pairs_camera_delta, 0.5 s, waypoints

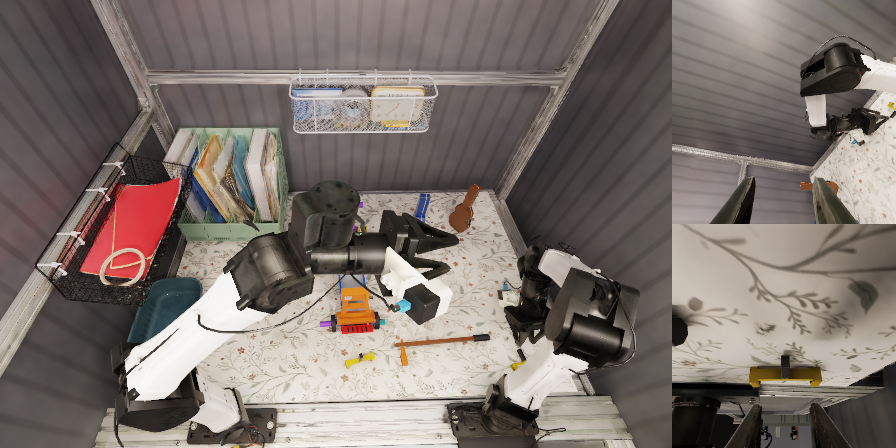R 492 300 830, 7 92 37, 99 -12 9, 32. L 151 42 451, 98 2 18, -10 87 48, 39. Camera 894, 0 -63 -78

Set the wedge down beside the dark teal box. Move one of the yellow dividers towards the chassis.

R: position x=+0 y=+0 z=+0 rotation rx=+0.1 ry=+0.1 rz=-0.1 grip=+1 | L: position x=+42 y=+105 z=-16 rotation rx=-6.0 ry=-1.3 rz=+15.7 grip=-1
